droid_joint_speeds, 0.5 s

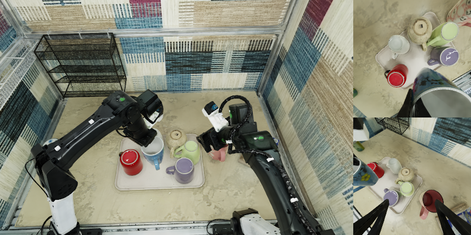R joints 11 60 63 -46 -19 -18, 286 -199 247, 61 43 -66, 58 -82 0, 92. L joints -46 109 117 -87 -3 -9, 276 33 210, 14 -10 -99, -60 -80 -1, 7. Camera -152 -79 870, 63 -1 -77, -3 -100 -2

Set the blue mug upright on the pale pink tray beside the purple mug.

[0.00, 0.00, 0.00, 0.00, 0.00, 0.00, 0.01, 0.00, -0.07, -0.63, 0.58, -0.04, -0.03, 1.00]
